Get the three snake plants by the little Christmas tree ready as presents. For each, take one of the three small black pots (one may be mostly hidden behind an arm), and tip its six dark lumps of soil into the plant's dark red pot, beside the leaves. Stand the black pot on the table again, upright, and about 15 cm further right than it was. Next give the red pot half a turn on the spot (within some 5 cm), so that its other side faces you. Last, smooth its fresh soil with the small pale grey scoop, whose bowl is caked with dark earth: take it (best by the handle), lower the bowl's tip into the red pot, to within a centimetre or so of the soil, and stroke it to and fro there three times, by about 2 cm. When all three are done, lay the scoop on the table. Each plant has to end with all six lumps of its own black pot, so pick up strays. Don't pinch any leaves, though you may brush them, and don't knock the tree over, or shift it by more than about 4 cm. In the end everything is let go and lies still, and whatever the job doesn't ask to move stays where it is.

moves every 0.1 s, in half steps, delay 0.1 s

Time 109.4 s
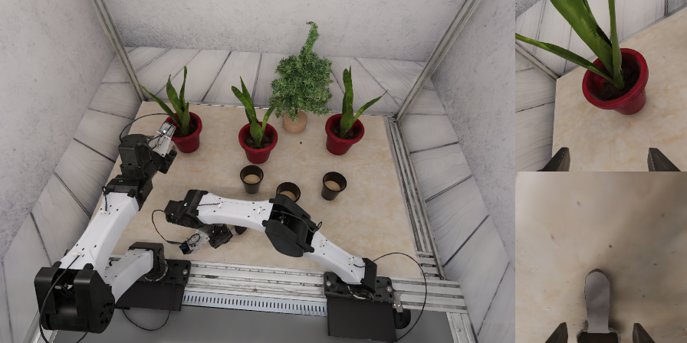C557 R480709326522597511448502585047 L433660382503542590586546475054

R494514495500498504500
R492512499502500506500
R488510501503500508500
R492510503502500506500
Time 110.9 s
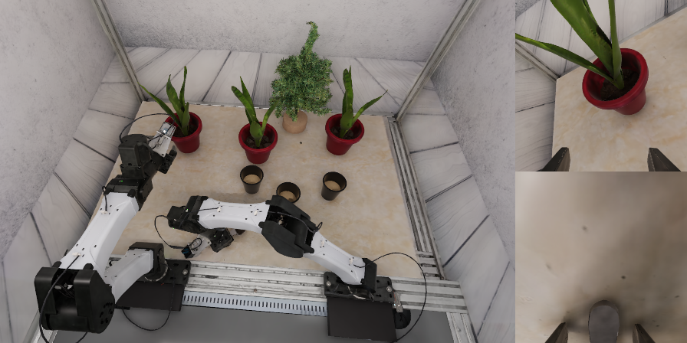C557 R480714325522597512447502585047 L433660382503542590586546475054

R500498500500500500460
R500498500500500500481
R500498500500500500490
R500498500500500500490
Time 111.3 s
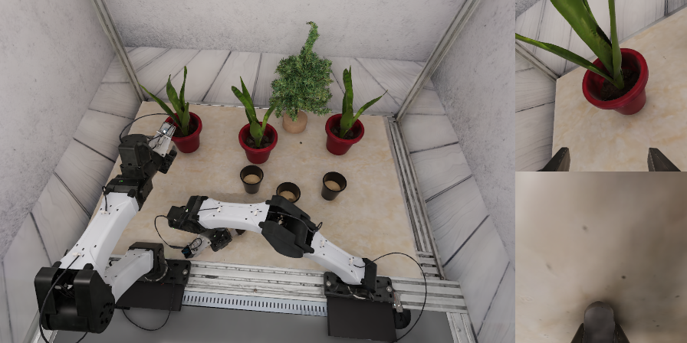C557 R480714325522597512447502585018 L433660382503542590586546475054

R500498500500500500490
R504482500500502500490
R508466497498504498490
R513430509499514508490
R514398521499524518490
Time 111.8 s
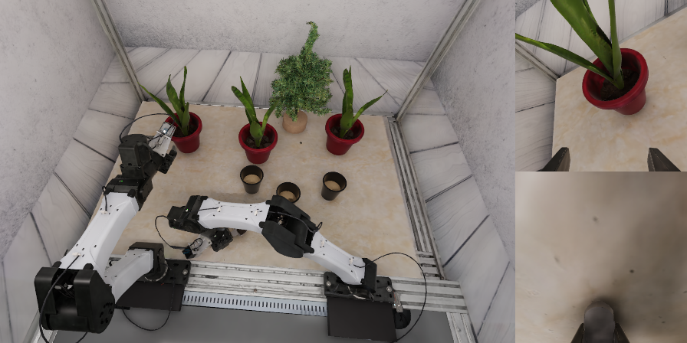C557 R481713324524597510447504585018 L433660382503542590586546475054

R534372545501542536490
R554348568502560550490
R581348586505572562490
R584362594510576569490
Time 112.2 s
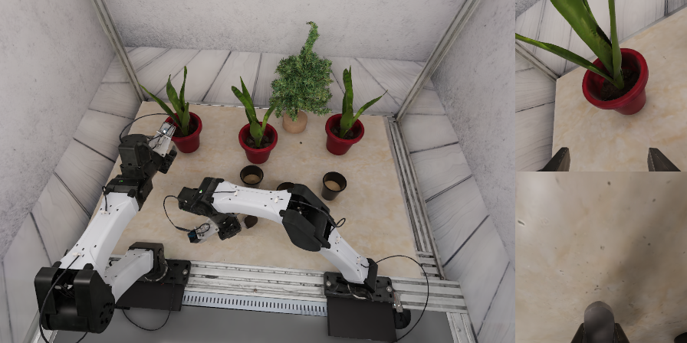C557 R491695332511599505468499595018 L433660382503542590586546475054

R590384591514574573490
R588396591516572577490
R586402599521572583490
R587400609527572586490
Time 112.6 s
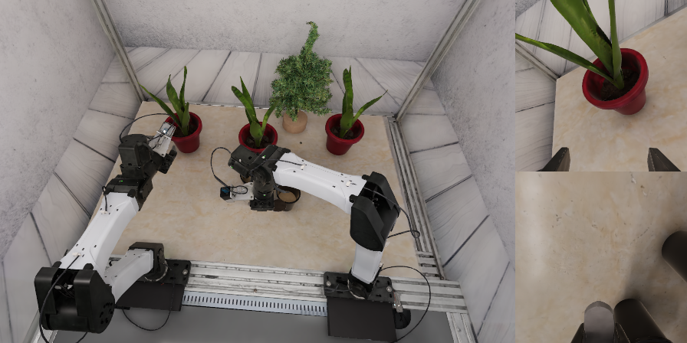C557 R516680346481598512515491599018 L433660382503542590586546475054

R586400617532570592490
R588402619536568593490
R592406621540562595490
R596406621542558597490
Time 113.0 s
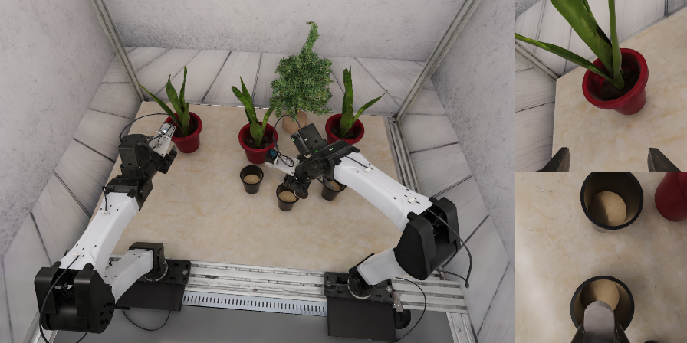C557 R537673362456583535556494583018 L433660382503542590586546475054

R604404618546550595490
R609400612552542592490
R617396601557532586490
R622392590562522577490
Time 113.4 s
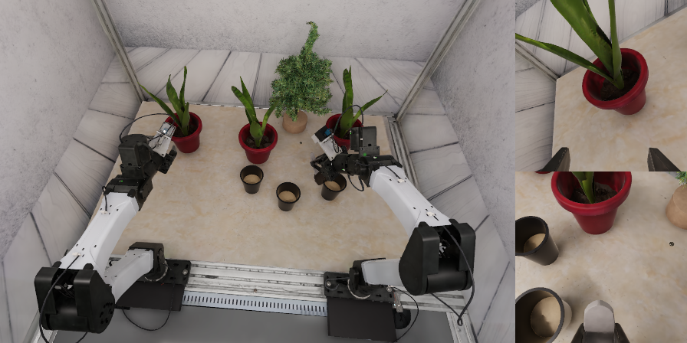C557 R557670375445560558577511562018 L433660382503542590586546475054

R625386582571510560490
R631392576574502544490
R632400566576494524490
R633402557579490508490
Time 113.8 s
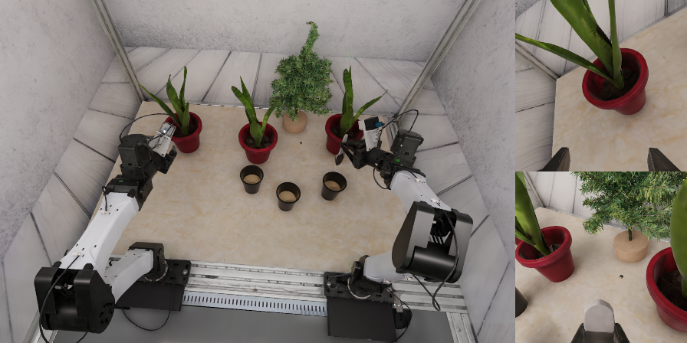C557 R585663390442524578581519555018 L433660382503542590586546475054

R626408550578490492490
R624406548577490482490
R595420534561494479490
R572440522543496482490
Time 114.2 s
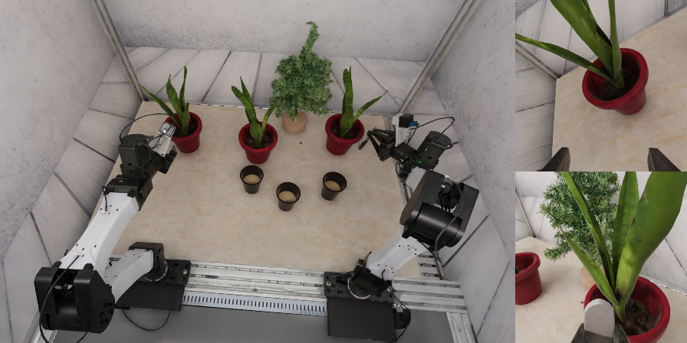C557 R605659398442506581582505558018 L433660382503542590586546475054

R535450507529498486490
R516456501523498488490
R506460498519498490490
R504464498515500493490
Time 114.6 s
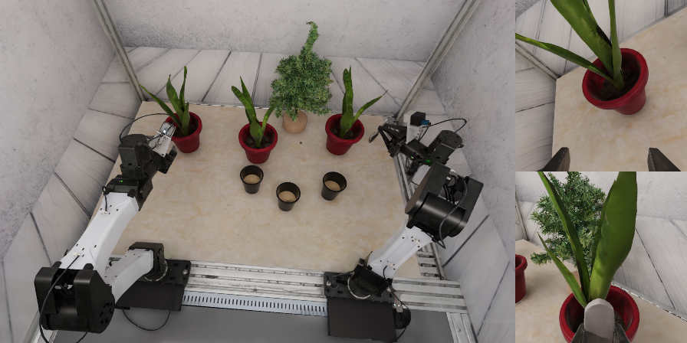C557 R607657399441503581581499559018 L433660382503542590586546475054

R504466500513500493490
R506468500513500493490
R506470500511500493490
R506476500510502495490
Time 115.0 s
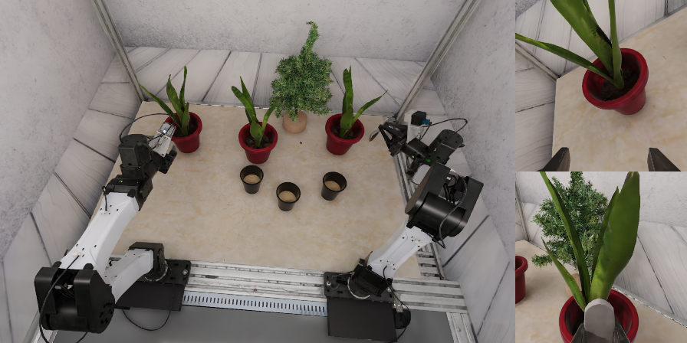C557 R607655399441501580580497559018 L433660382503542590586546475054

R504484498506502498490
R504490498
R502494498
hold
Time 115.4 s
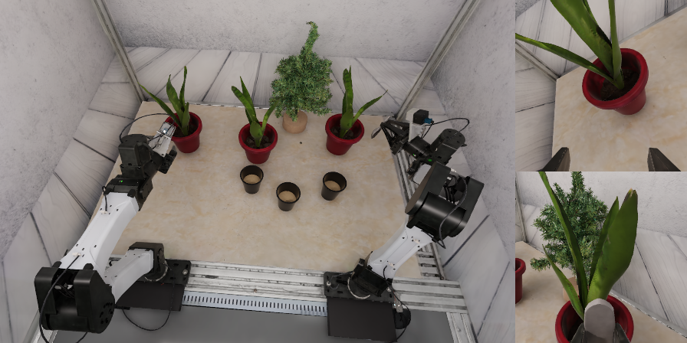C557 R608654399441499581581494559018 L433660382503542590586546475054

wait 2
R495500514498506502490
R490502529498512504490
R470506553497514508490
R452510572497514510490
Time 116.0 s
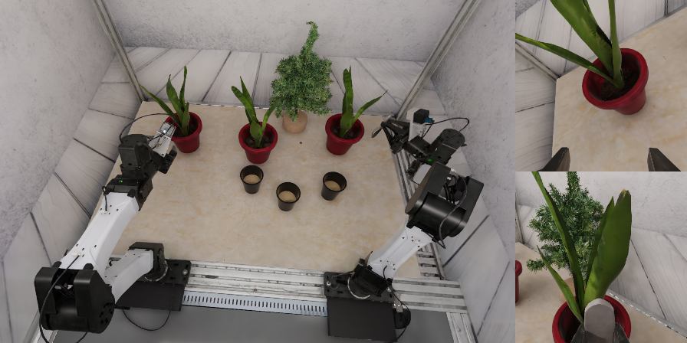C557 R606653403444499583583496556018 L433660382503542590586546475054

R446530571497508510490
R459548564499506508490
R480570546498506504490
R489578535
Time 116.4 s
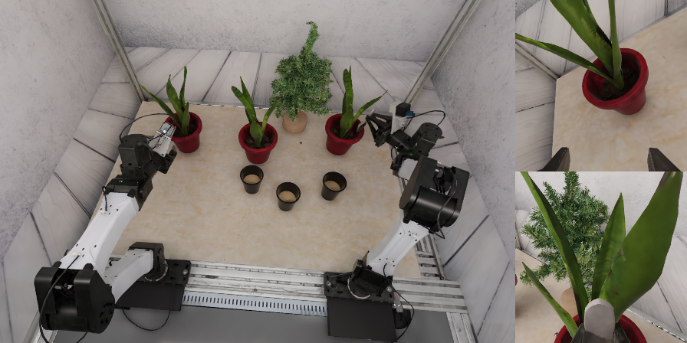C557 R598658410444498583583499556018 L433660382503542590586546475054

R488584529
R486592525500502500490
R484588519496502502490
R485578513494500504490
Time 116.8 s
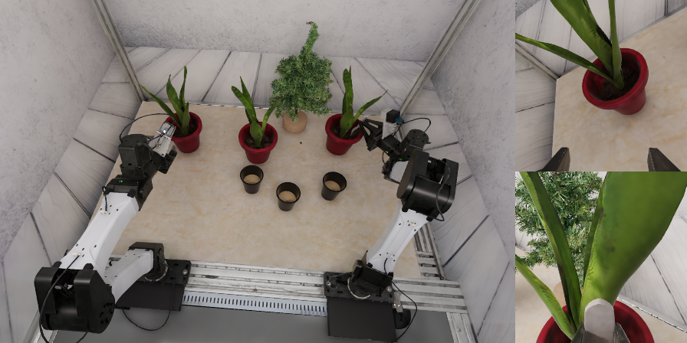C557 R597671414445499583583500555018 L433660382503542590586546475054

R489548507
R490532503
R490524503
R490524503
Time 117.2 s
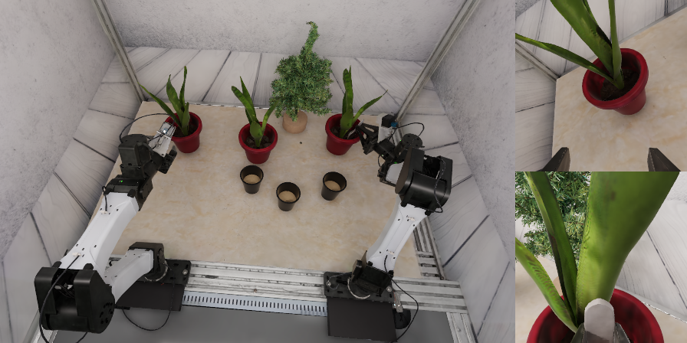C557 R597673414445498583583500555018 L433660382503542590586546475054

R490526503
R490528503494502502490
R492526501494502502490
R496522498
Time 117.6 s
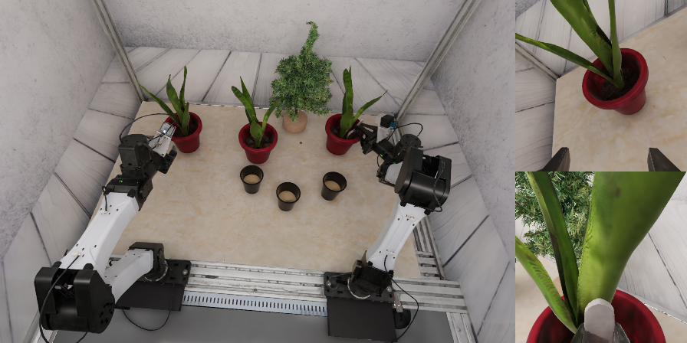C557 R596675415445498583583501555018 L433660382503542590586546475055

R500512498
R502504500
hold
hold
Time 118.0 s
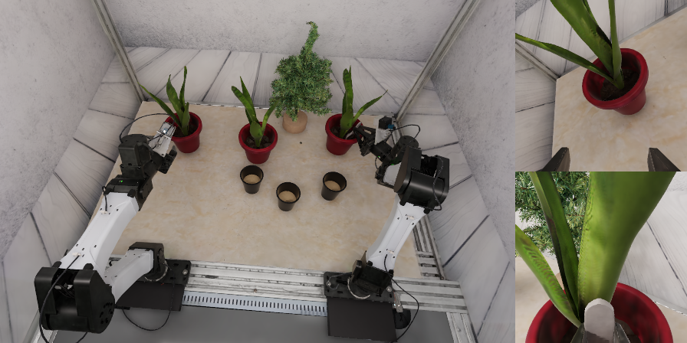C557 R596677415446499584584502554018 L433660382503542590586546475055

hold
R511502509
R522504518498498500490
R522500518500498498490
R517494515502500498490
R498490496
R483490485
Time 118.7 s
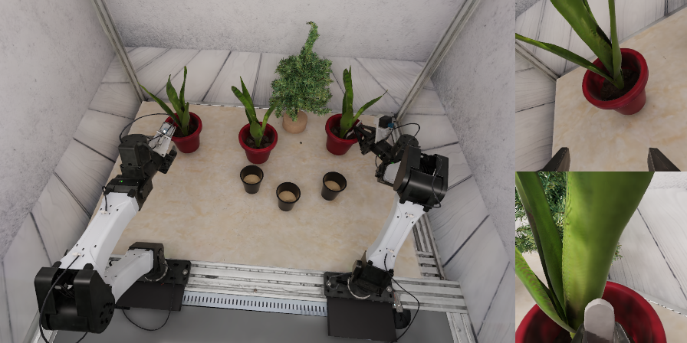C557 R597678417446499584584502554018 L433660382503542590586546475055

R472492478
R466490473
R466492479498494500490
R469496484494490502490
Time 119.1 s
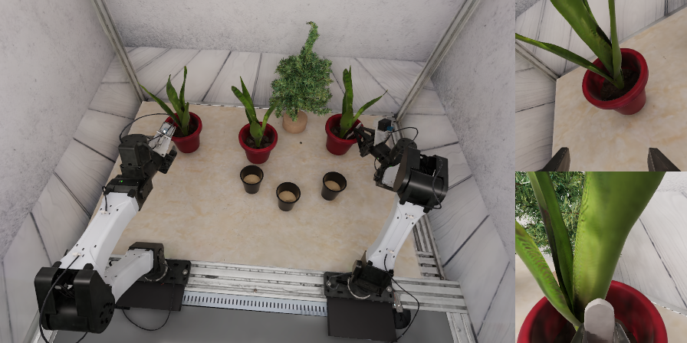C557 R596677414449498586586499551018 L433660382503542590586546475055

R488500499492490503490
R505500508490490503490
R515500517492490503490
R526498522494492502490
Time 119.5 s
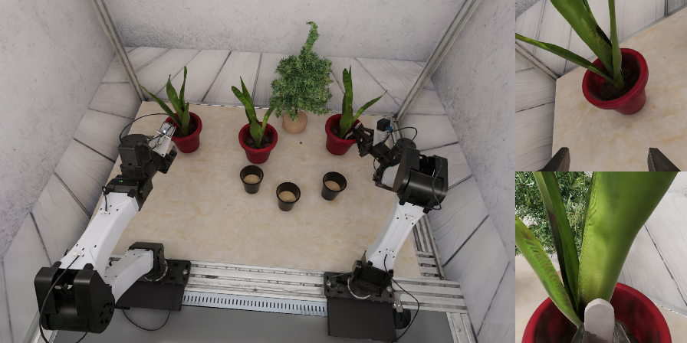C557 R596676416447499585585500553018 L433660382503542590586546475055

R519500514498494502490
R514498505498498500490
R493494491
R476492482
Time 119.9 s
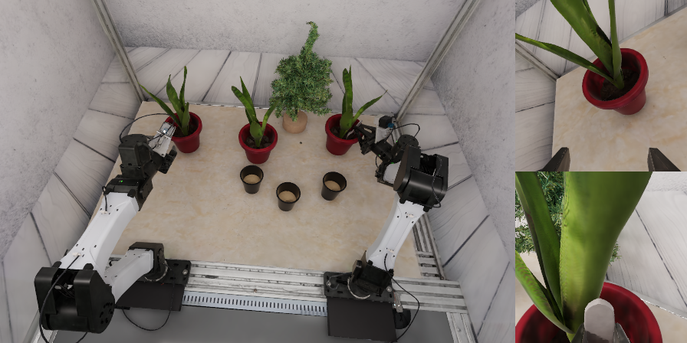C557 R597677417446499584584501554018 L433660382503542590586546475055

R468494475
R464492473498498500490
R468492482496494502490
R475496490494490502490
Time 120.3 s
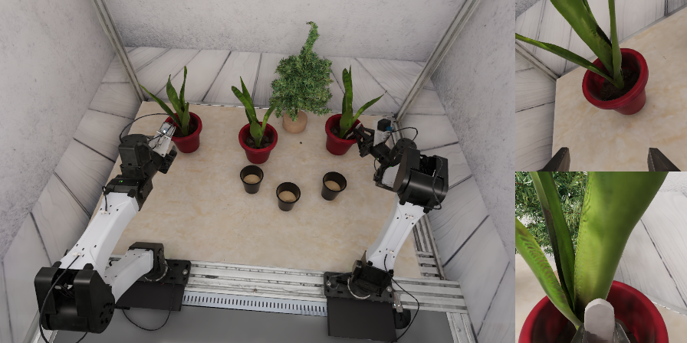C557 R595677414449498586586499551018 L433660382503542590586546475055

R494500502492490505490
R511500513492490505490
R518498519492490503490
R526498520494494502490
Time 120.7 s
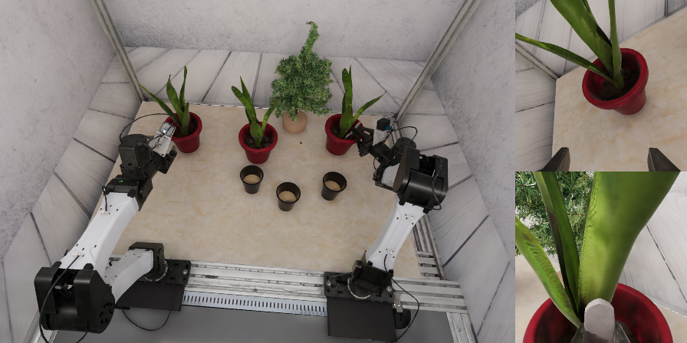C557 R595677416446499584584500554018 L433660382503542590586546475055

R519498511496496500490
R510498501500498500490
R489496489
R472496480
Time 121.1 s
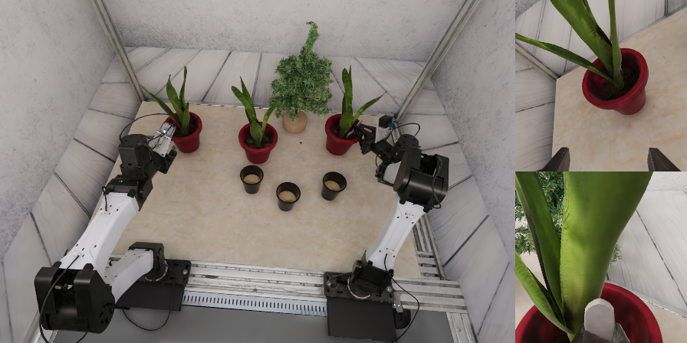C557 R597677417446499584584501554018 L433660382503542590586546475055

R468496475
R466490477500496500490
R473492484494492502490
R479496494492490503490
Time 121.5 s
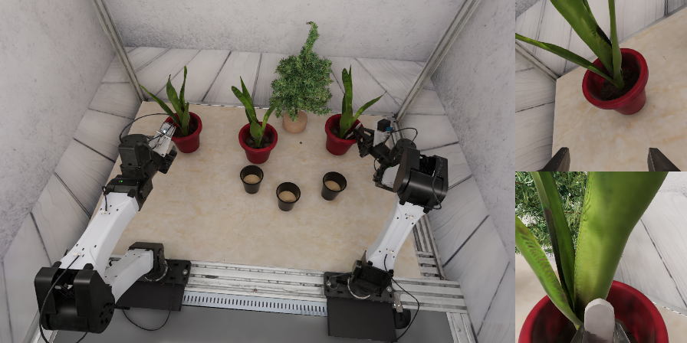C557 R595677414449498586586499551018 L433660382503542590586546475055

R498498506492490505490
R513498515492490505490
R520496518494492502490
R524498518496494502490
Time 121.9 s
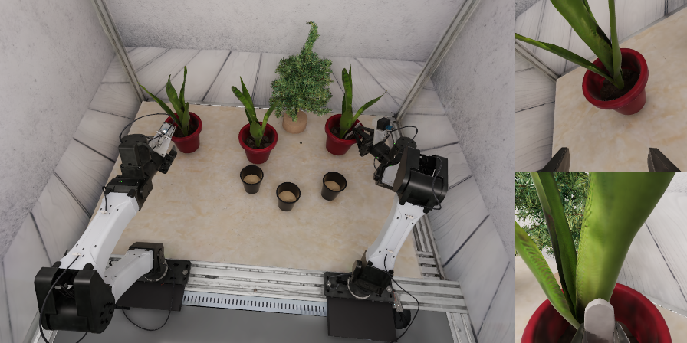C557 R596676416446498584584500554018 L433660382503542590586546475055

R515500507
R504500498
R491494491494498502490
R483490485492498503490
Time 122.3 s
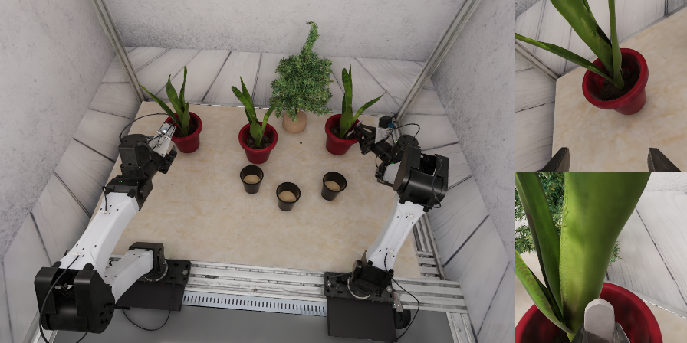C557 R597677417446499584584501554018 L433660382503542590586546475055

R488460481490496505490
R494430480490496505490
R502396474494494502490
R509374465500494500490
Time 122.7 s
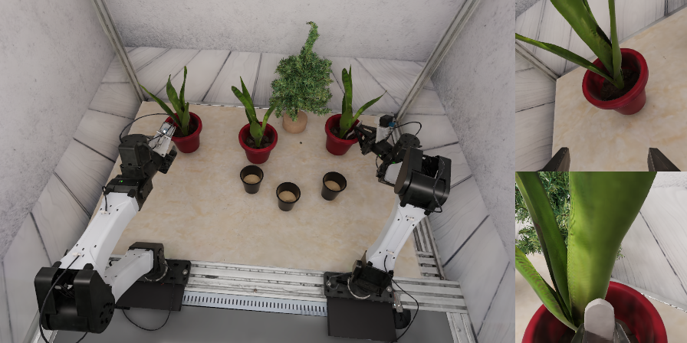C557 R596670414446502584584505554018 L433660382503542590586546475055

R517380461504496498490
R529396458508498495490
R524432470
R511458481
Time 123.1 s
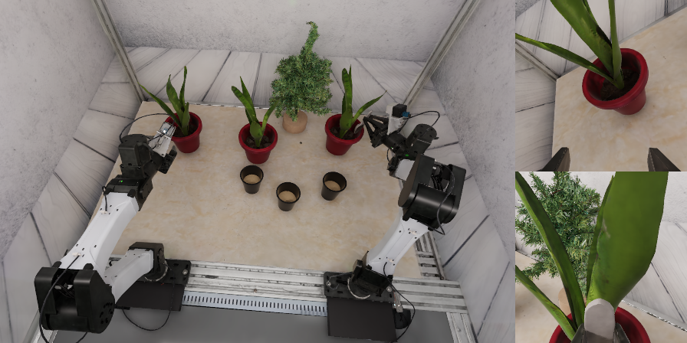C557 R600658410447500585585503553018 L433660382503542590586546475055

R499472488
R497470490
R497468492
R497468492504496498490
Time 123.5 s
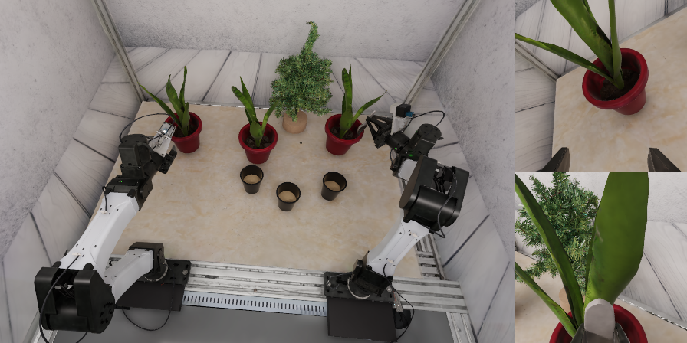C557 R600658409446501584584505554018 L433660382503542590586546475055

R499468492506498498490
R502470496506498498490
R502480498
R504492500
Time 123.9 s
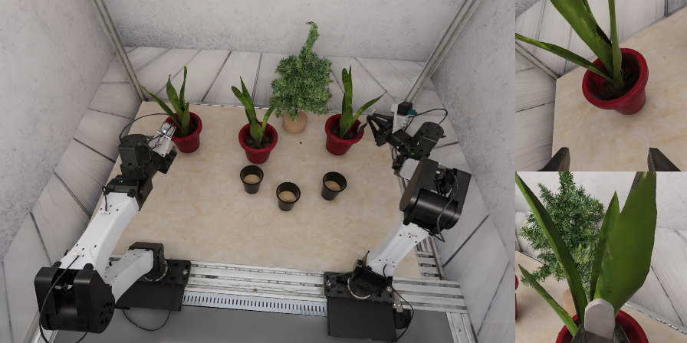C557 R600654408445499583583502555018 L433660382503542590586546475055

hold
R502504500
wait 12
R491500489
R484498475
R452494454498496500490
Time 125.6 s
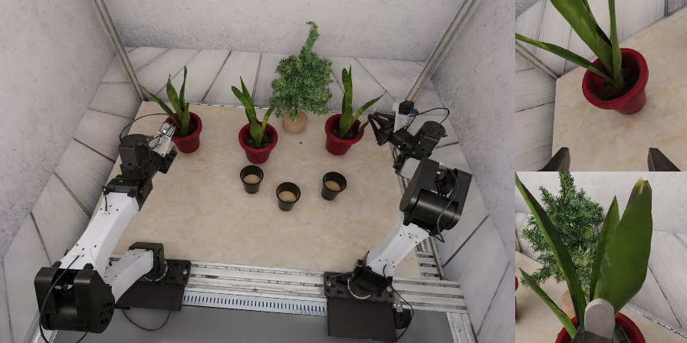C557 R599654407445500583583503555018 L433660382503542590586546475055

R427486440498490500490
R389488447500480500490
R358498461498470500490
R338514481496460500490
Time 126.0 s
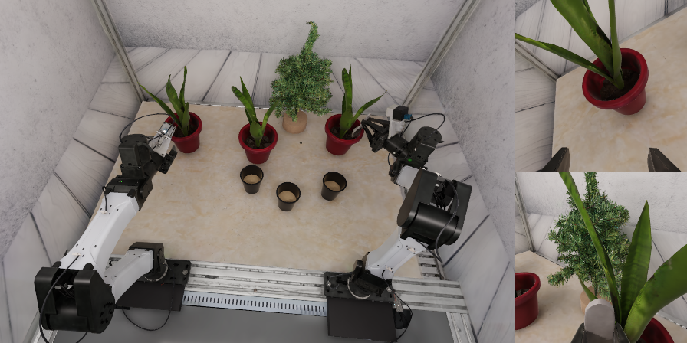C557 R582651398436500576576503564018 L433660382503542590586546475055

R335520493496458500490
R335520499498458498490
R336522505498458498490
R348522512500460498490
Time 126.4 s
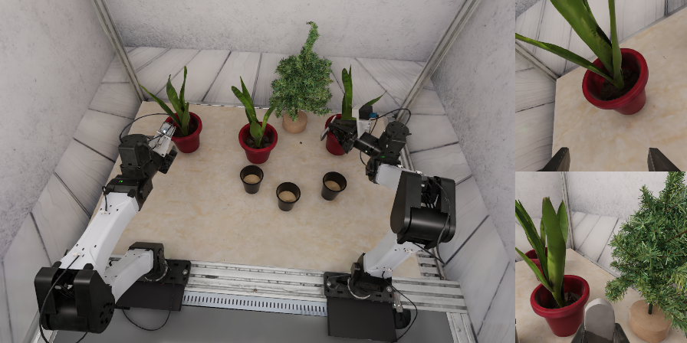C557 R554653397419500558558504581018 L433660382503542590586546475055

R361520515500464498490
R397516514502474498490
R425514510502480498490
R461514509502490498490
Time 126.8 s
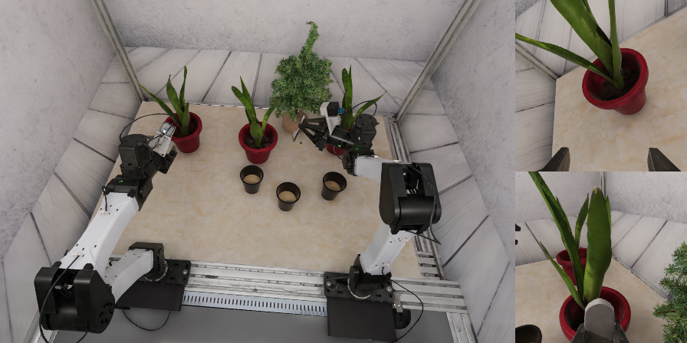C557 R538653398411500546546503589018 L433660382503542590586546475055

R481514508
R488516505
R490514505
R490514505
R488514505
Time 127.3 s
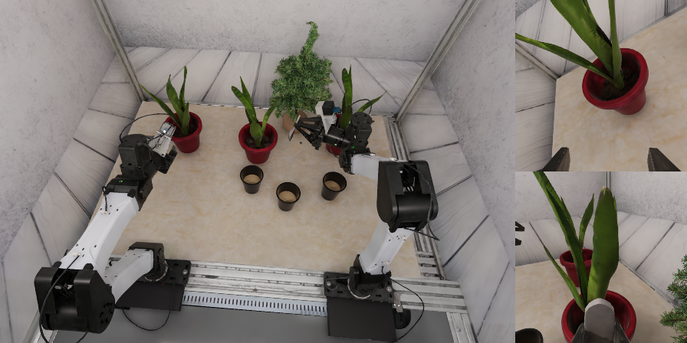C557 R537654398411500545545502589018 L433660382503542590586546475055

R490514505
R492508503
hold
hold
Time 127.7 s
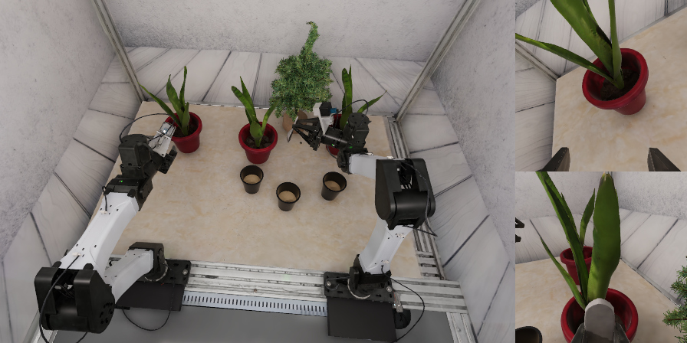C557 R536656399410501544544502590018 L433660382503542590586546475055

hold
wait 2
R489502509498502500490
R476502520498506500490
R445504535498506500490
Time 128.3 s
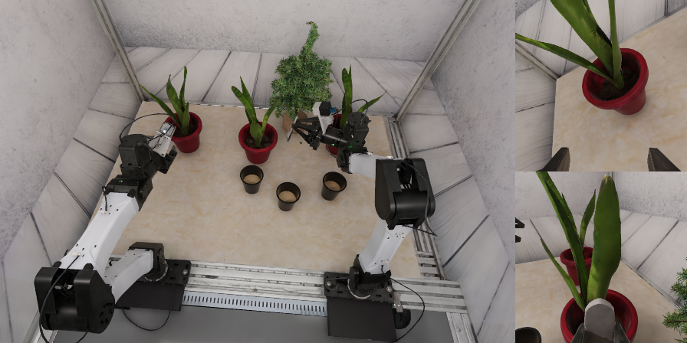C557 R534655399410501543543502590018 L433660382503542590586546475055

R423508546498506500490
R425520544500506500490
R439532537502506502490
R464552527502508502490
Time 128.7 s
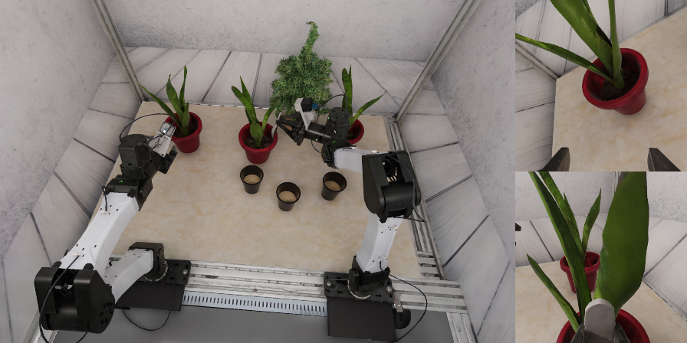C557 R519659405409501541541502591018 L433660382503542590586546475055

R482560524506506502490
R489566519506506502490
R489568515506506504490
R491560511504504502490
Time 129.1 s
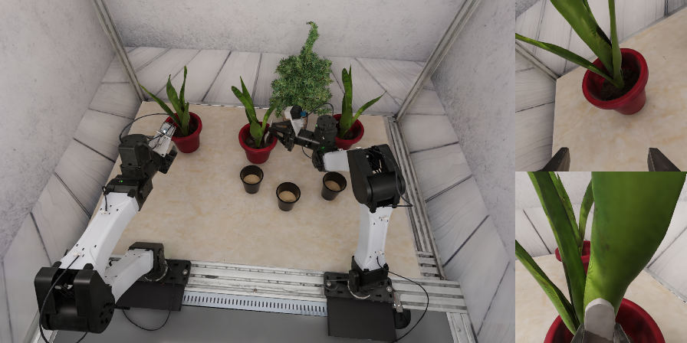C557 R517671407409502542542503591018 L433660382503542590586546475055

R493550507502504502490
R498522504
R502502504504504502490
hold
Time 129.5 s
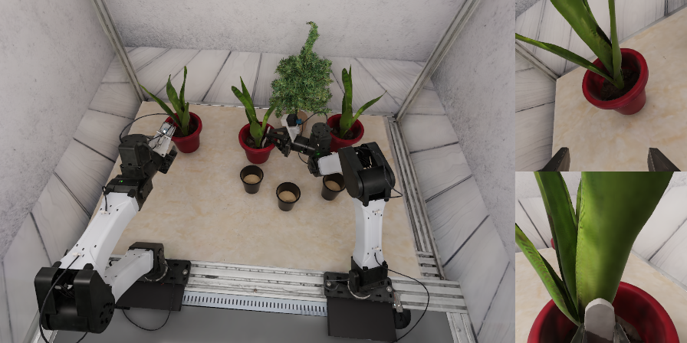C557 R515677407409502542542503591018 L433660382503542590586546475055

hold
hold
hold
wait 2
R502504500
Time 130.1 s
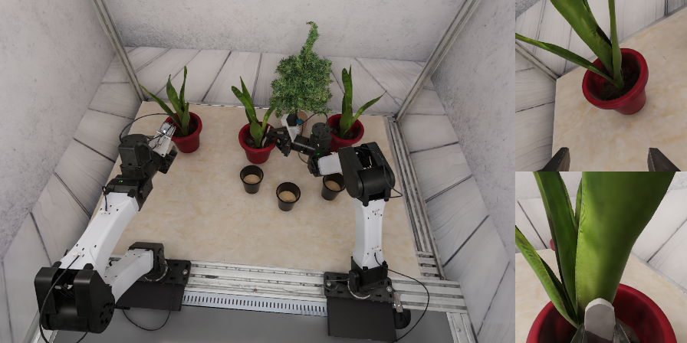C557 R516676408410501543543501590018 L433660382503542590586546475055

R502506498
R502506498
R502508498
R502508498
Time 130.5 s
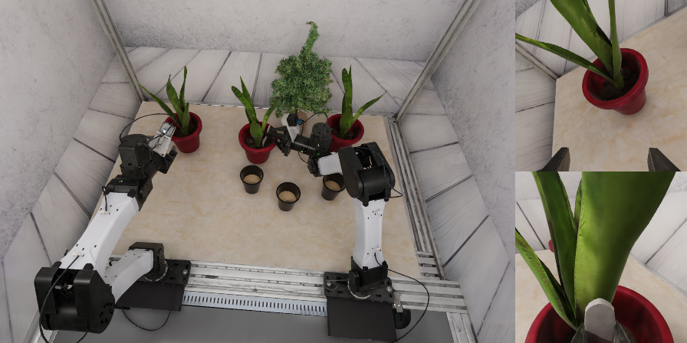C557 R516676408410501543543501590018 L433660382503542590586546475055

R500506498
R500504498
hold
hold
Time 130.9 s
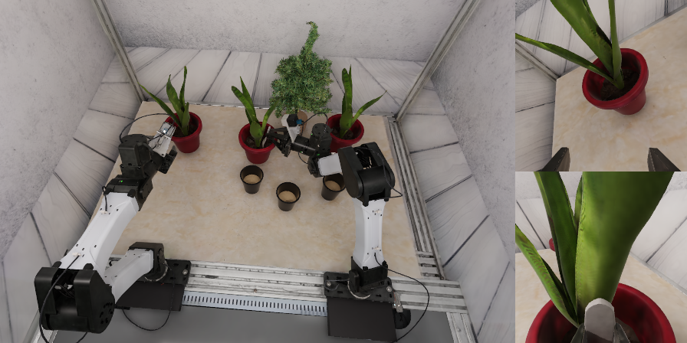C557 R516677408410501543543502590018 L433660382503542590586546475055

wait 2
R507504515
R514504529
R514500529
R512492523500500500490
R504492500502502500490
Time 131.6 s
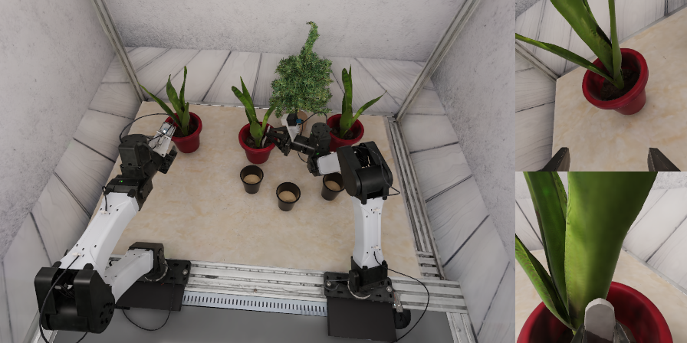C557 R516677410410501543543502590018 L433660382503542590586546475055

R497492484
R490494471
R487492463500502500490
R485494469496498498490
